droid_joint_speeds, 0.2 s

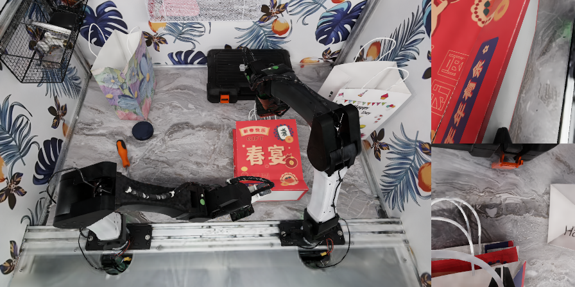R joints 23 112 96 -67 26 20, 399 -221 122, 26 -37 -89, -4 -93 37, 3. L joints -83 94 48 3 -15 0, 101 -112 79, 34 -66 -67, -93 -31 -17, 0. Camera -138 4 837, 50 -1 -87, -2 -100 0

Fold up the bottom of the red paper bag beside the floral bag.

[0.00, 0.04, -0.12, 0.16, 0.01, -0.01, 1.00, 0.22, 0.08, 0.01, 0.11, 0.18, 0.12, 1.00]
